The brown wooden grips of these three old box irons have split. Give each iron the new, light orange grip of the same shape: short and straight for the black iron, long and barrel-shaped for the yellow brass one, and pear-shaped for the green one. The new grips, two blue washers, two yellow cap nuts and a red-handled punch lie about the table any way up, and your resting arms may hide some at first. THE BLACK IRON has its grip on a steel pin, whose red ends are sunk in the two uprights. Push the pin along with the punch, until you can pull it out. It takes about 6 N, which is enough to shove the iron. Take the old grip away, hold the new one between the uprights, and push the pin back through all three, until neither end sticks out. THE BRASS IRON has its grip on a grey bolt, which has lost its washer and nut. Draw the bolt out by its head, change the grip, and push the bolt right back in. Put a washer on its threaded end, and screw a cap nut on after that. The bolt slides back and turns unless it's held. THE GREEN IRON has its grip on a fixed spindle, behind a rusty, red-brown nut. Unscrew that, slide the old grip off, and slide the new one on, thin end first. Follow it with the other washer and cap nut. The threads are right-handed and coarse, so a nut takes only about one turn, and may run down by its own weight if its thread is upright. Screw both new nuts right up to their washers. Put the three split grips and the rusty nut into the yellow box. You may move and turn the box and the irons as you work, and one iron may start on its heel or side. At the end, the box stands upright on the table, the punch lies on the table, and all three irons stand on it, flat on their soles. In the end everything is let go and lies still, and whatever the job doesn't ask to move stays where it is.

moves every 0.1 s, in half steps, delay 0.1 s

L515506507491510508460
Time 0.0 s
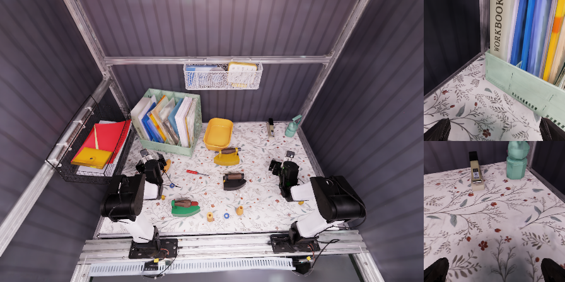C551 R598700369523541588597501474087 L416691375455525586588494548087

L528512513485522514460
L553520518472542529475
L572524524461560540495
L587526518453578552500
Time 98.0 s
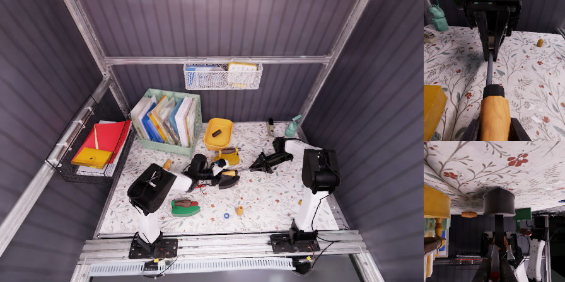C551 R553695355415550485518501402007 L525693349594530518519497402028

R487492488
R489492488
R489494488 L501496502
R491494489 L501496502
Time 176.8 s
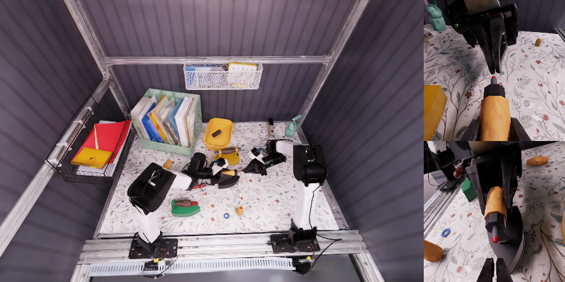C551 R544695355409532474482525595001 L524693350594530515517496402028

R474498503 L502496501
R472492504506504502500 L502496501
R470482510511504503500 L502496501
R471474512513504506500 L502496501
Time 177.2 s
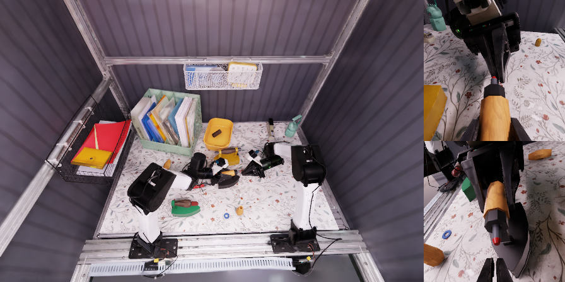C551 R542698353409533473483530594001 L524693350594530515517496402028

R476472511513502506500
R480474511513502506500 L502496501
R485476508513502506500 L502494501
R487476509513502506500 L502492501
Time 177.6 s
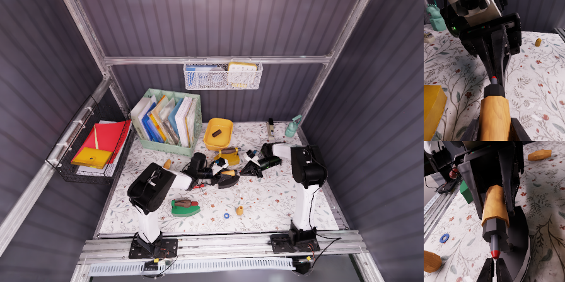C551 R539698353409533474484530594001 L524693350594530515517496402028

R486474510512502508500 L503494497
R484474510512500508500 L507496492501502498490
R484474510512500508500 L504498495
R485474508513500506500 L500502500
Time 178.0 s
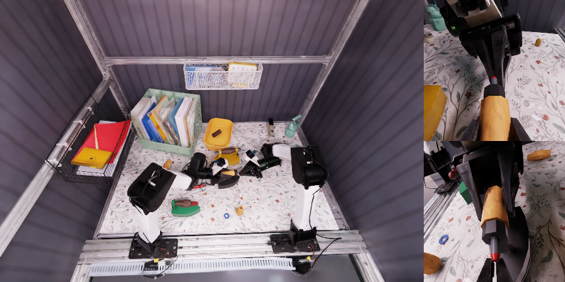C551 R539698353409533475485530594001 L524693350594530515517496402028

R484474510513500506500 L499502504
R485474508513500506500 L501502504
R487474509513500506500 L501498504
R487474509512500508500 L501494504
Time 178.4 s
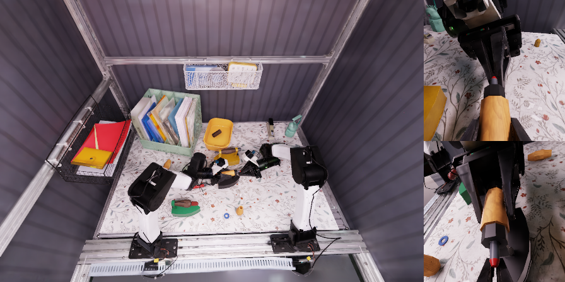C551 R538698353409533474484530594001 L524693350594529515516496401028

R487474509512500508500 L502492501
R485474508514500508500 L506492495
R485474508514500508500 L505494497
R485472508514500508500 L503496497
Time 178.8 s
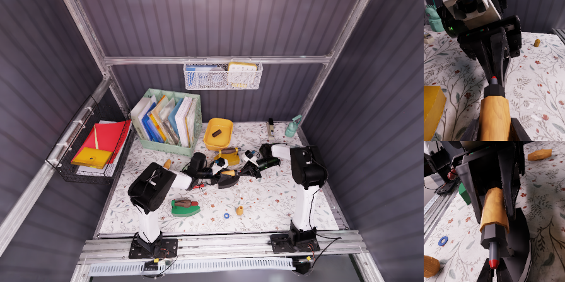C551 R537698353409533474485531594001 L524693350595529514516496401028

R487472509515500507500
R487470509515500507500 L502496499
R487470509514500508500 L502496499
R487472509514500508500
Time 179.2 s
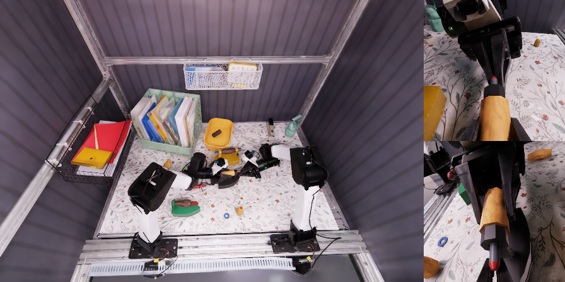C551 R537698353409534475485530594001 L524693350595529514516496401028

R487472509512500508500
R489472509510500507500
R489472507508500509500
R490474505505500510500
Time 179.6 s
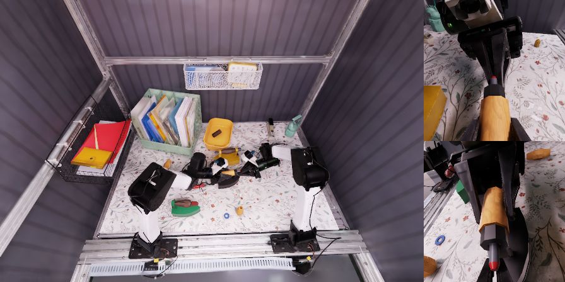C551 R537698353410536476485527595001 L524693350595529515516496401028

R490474505503500509500
R491476503503500509500
R493476504503500509500
R493478504501500509500
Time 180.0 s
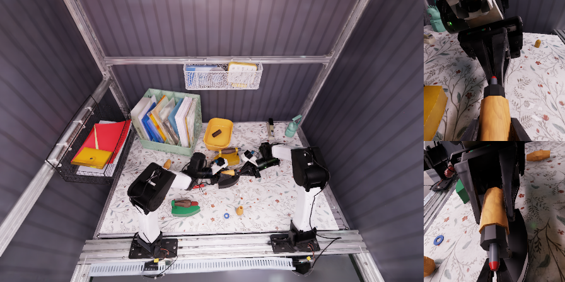C551 R537698354410536476485526595001 L524693350594529515517496402028

R493480504501500509500
R493480504501500509500
R493480504501500509500 L502502499
R495482503500502508500 L505502497
R496484501498502508500 L506504495
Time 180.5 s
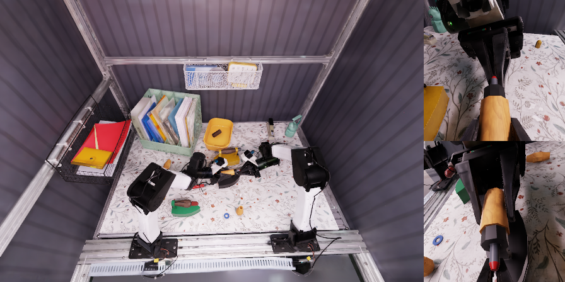C551 R536697354410536476484525596001 L523692351594529516517496402028

R496486501498502508500 L506504495
R496486501498502508500 L506504495
R496486501498502508500 L506504495
R496486501498502508500 L506504495
R496486501498502508500 L504504495
R496486501498502508500 L506504495
R496486501498502508500 L506506495
R496488501498502508500 L506506495
R496488501498502508500 L504506495
R496488501498502508500 L504506495
R496488501498502508500 L506506495
R496488501498502508500 L506506495
R496488501496502507500 L504506495
R496488501496502507500 L504506495
R496488501498502508500 L506506495
R502490499498500506500 L506506495
R509492497 L504506495
R523496501497500503500 L504506495
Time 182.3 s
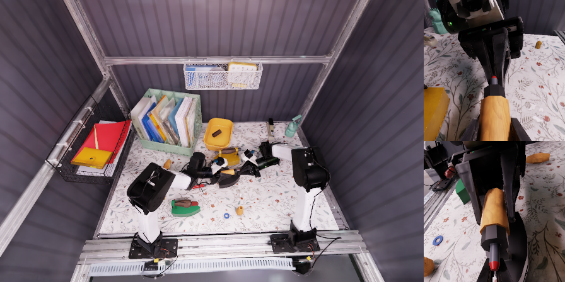C551 R536696354410536476484524596001 L524692351595528515517497401028

R536502505498500499500 L503508497
R536506507 L503512497
R541518510494504498500 L501518496494500506490
R543528511493506496500 L499522498491498508490
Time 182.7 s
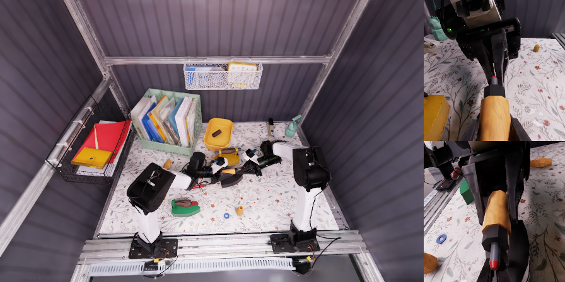C551 R538694354410535475481521596001 L525689350596525515515500401028

R542530513492506493500 L496522499491498508490
R540530514491506495500 L494520498494498506490
R536532511490504493500 L492520498494498505490
R530530505487502496500 L493518496494500505490
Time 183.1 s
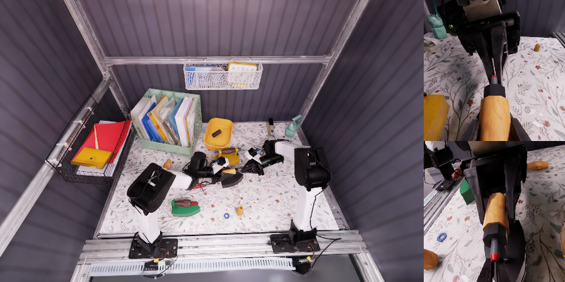C551 R540692355409534476482519597002 L525690350595527515516499401028

R525526501484500497500 L494516494494500505490
R520522504484500499500 L494516494495502503490
R517518505485498500500 L494516494495502503490
R517520507485500500500 L495516494495502503490
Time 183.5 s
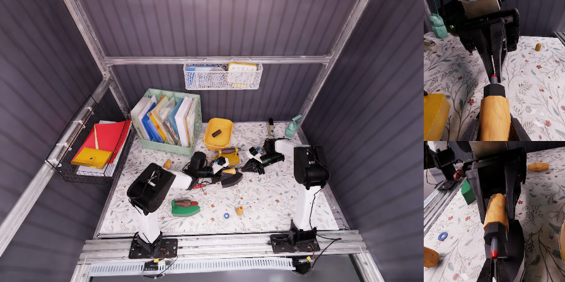C551 R541691355409534475480519596002 L525690351595527516517499401028

R519520508486502498500 L495516494494500505490
R523544494484500491500 L497510495
R532576478482494478500 L499494504
R535588475483492472500 L499492502
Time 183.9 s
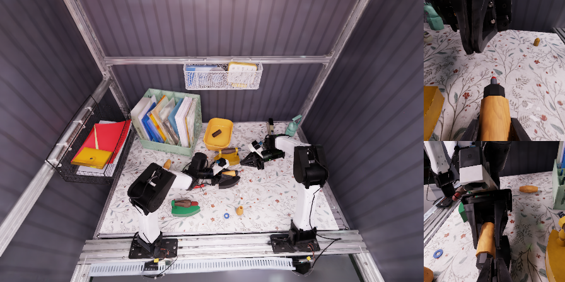C551 R539683360405522479482515597002 L525693349594531514516496401028

R535594475485490468500 L499492502
R531594474485490468500 L499492502
R530590476487490469500 L499492502
R527576479490490470500 L499494502
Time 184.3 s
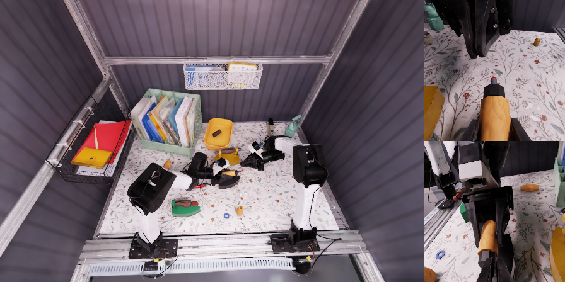C551 R540686359405521478483520596002 L525693349594531514516496401028

R522554484497488474500 L499494502
R514538488503488478500 L499494502
R510528488503490482500 L499496502
R509522492504492487500 L499496502
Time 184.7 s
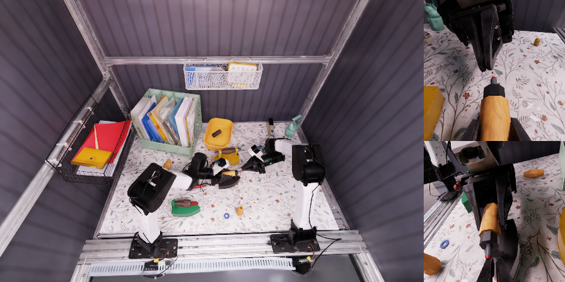C551 R542692357407527476482525595002 L525693349594531514516496401028

R506516495503494490500 L499496502
R503510497502496494500 L499496502
R502504499 L499496502
L499496502
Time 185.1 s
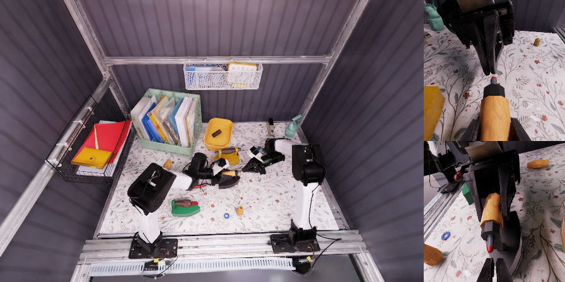C551 R543694356409532473481525595002 L525693349594531514516496401028

L499496502
R499498502 L499496502
R499496502 L499496502
R499496502 L499496502
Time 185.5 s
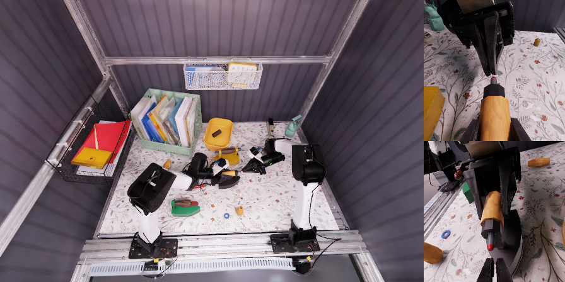C551 R543694356409532473480525595002 L525693349594531514516496401028

R499496502 L499496502
R499496502
R499496502 L502496501
R499496502 L501496502
L501496502
L501496502
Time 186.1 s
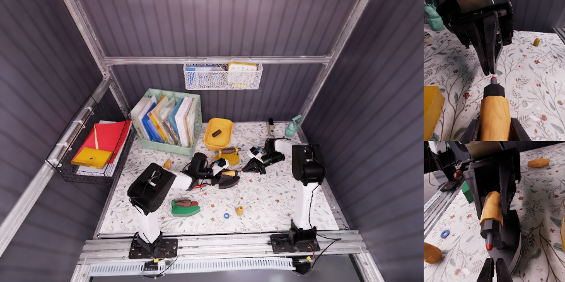C551 R543694356409532473480524595002 L525693349594530514516496401028

L502496501
L501496502
R496500501 L501502498499500504490
R491500501500504500500 L502508494495500509490
R491500501 L500510494495500509490
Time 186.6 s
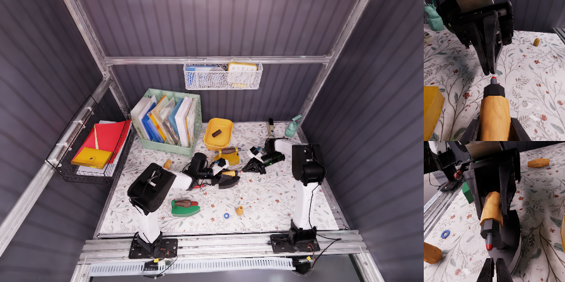C551 R543694356409532473480524595002 L525693349594531514516496401028

R491500495 L501504496497500510490
R491494487502506501500 L502496499499500510490
R490492484 L502494499501500511490
R491484489506504502500 L502494499501498509490
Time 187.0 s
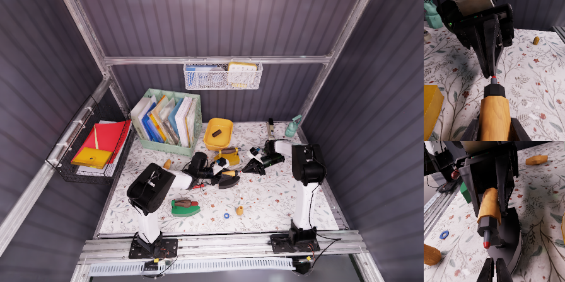C551 R543696356409532474483528595002 L525693349594533513516495401028

R490480497510502503500 L504494499502498507490
R491482495508500502500 L504494499503498505490
R492484493506500502500 L504494499503498505490
R492484493506500502500 L504494499503498505490
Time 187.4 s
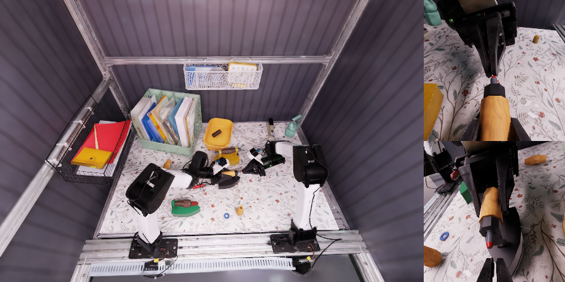C551 R543696355408532476485527595002 L524693349593534513516494401028

R492484493508500502500 L504494499503498505490
R492482493508498502500 L504494501
R492484498508498502500 L503494503
R494490500 L503496503
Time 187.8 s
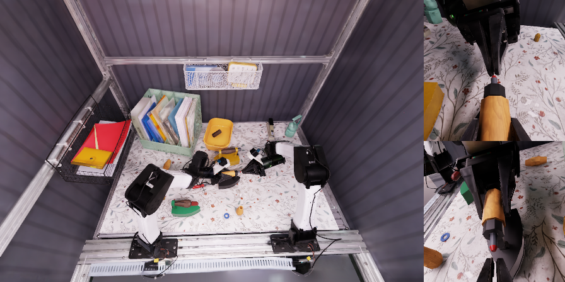C551 R542694354408532476484526595002 L524693349592536514517495402028

L503496503
L503496503
L504494501
L504496501
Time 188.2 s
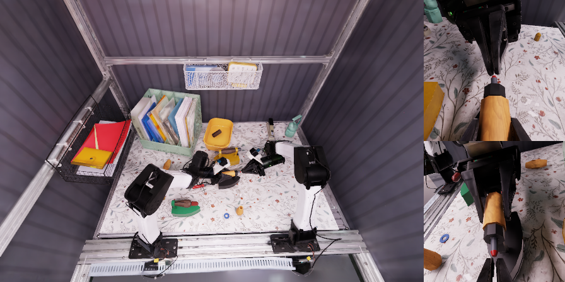C551 R541694355408532476484524596002 L524693349592537514517495402028

L504494501
L504496501
L502496501
R498502501500502500496 L504494501
R496502501 L502496501
R494502498 L501496502
R495502496 L501496502
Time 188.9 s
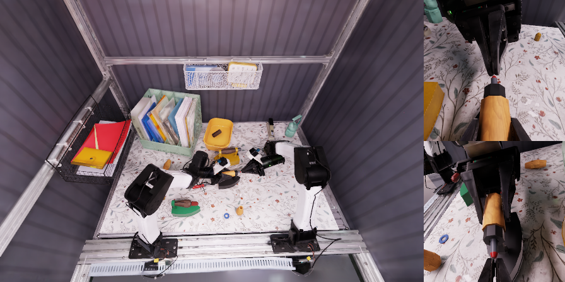C551 R541693355408532477484524596000 L525693349592537514517495402028

R493502496 L504494501503502497490
R492502498499502502500 L504492501
R488500498 L506490502505502497490
R486500498499500504500 L508488502506502495490
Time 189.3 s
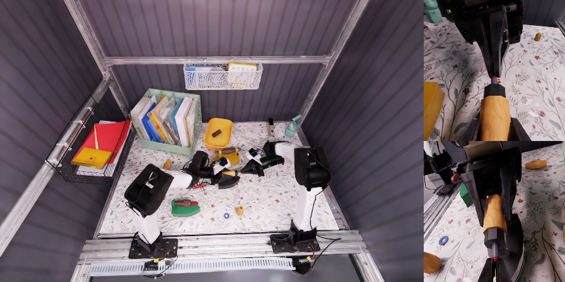C551 R540693354408532477485524596000 L525693349592537514517495402028

R482498497 L508488500506502495490
R478500496 L508486500506504495490
R478498496 L508486500506504495490
R476498495501496504500 L508486500506504495490
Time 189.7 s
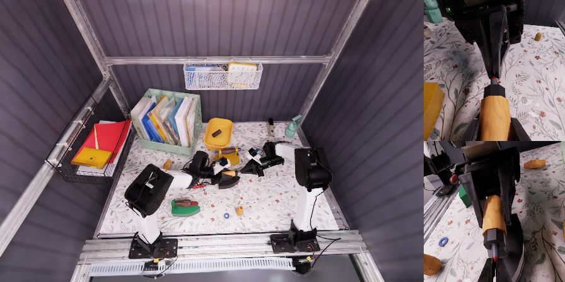C551 R540693354408533478486525596000 L525693349592537514517495402028

R475498494501496504500 L508486500506502495490
R475498494500496506500 L508486500506502495490
R475498494502498507500 L508486500506502495490
R476500495501498504500 L508488502506502495490
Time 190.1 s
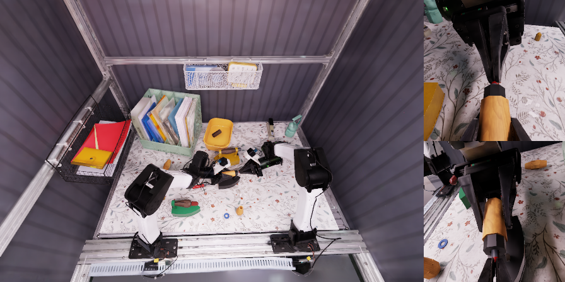C551 R538693354408532477485525596000 L525693349592537514517495402028

R480498496 L508488502506502495490
R479498494 L508488502506502495490
R483500495 L506488502506502495490
R485500493501496504500 L506488502506502495490
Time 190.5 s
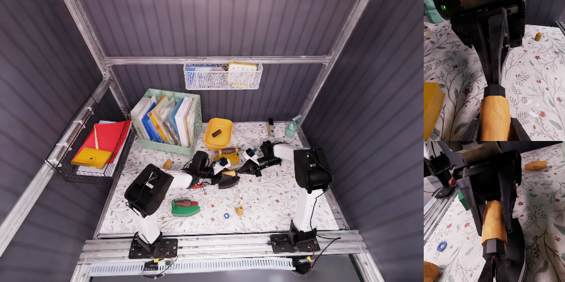C551 R537693354408532478486525596000 L525693349592537514517495402028

R485500493501496504500 L506488502506502495490
R487500494 L506488502504502495490
R487500494 L506488502503502497490
R489500495 L504490501
R489500495 L504490501
R489500495 L504490501
R491500495 L504490501
R491500495 L504490501
R490500497 L504490501
R491500495 L504490501
R491500495 L504490501
R491500495 L504490501
R491500495 L504490501
R491500495 L504490501
R491500495 L504490501
R495502496 L501492502
R499502498 L498496506501500498490
R505506497499498502500 L496498505
R509508499 L494500506500498500490
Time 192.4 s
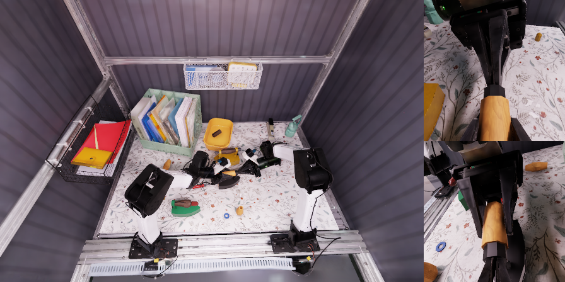C551 R536693354408532478485523596000 L525693349592537514517496402028

R511510499 L494500506
R512512502492502500500 L494500506
R515514505490502497500 L494500506
R515514505490502497500 L494502506
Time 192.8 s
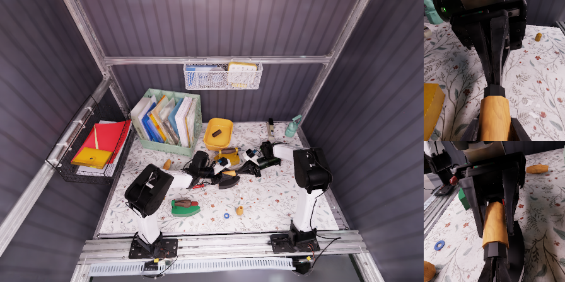C551 R536693353408531477483520596000 L525693349592537514517496402028

R515514505490504497500 L494500506
R511514503491504495500 L494500506
R509514505493502496500 L494500505
R505514504493502496500 L494500505
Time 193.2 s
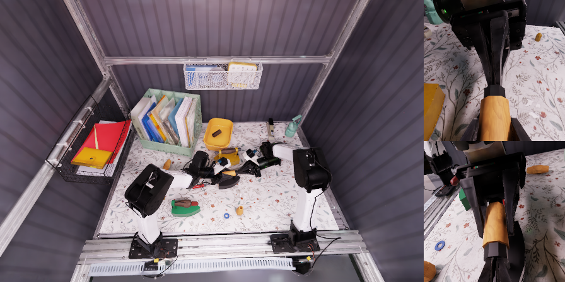C551 R536693353408531477483521596000 L525692349592537514517496402028

R503514503493502496500 L495502503
R502514501493502496500 L495502503
R502514501495502496500
R502514501495502496500
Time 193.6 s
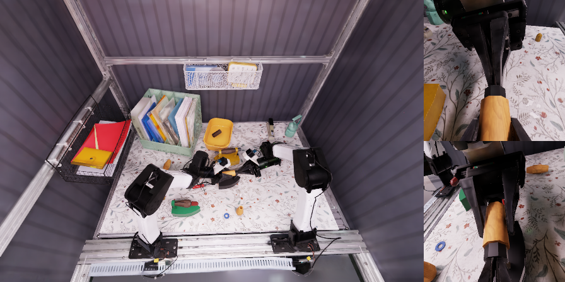C551 R536693354408531477483522596000 L525692350592536515517496402028

R502514499495502496500
R504514499495500494500
R505514497495500494500
R505514497495500494500
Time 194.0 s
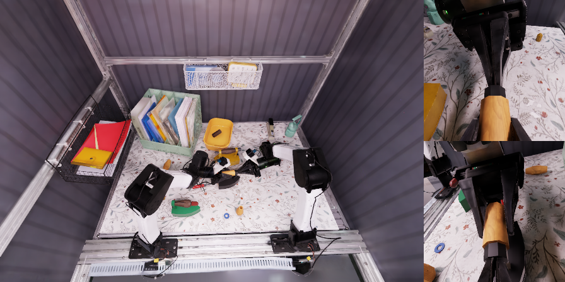C551 R536693354407530478484522596000 L525692350592536515517496402028

R505514497495500494500
R505512497495500494500
R503512497497500495500
R503512497497500495500
R503512497497500495500
R503512497
R503512497
R502512499
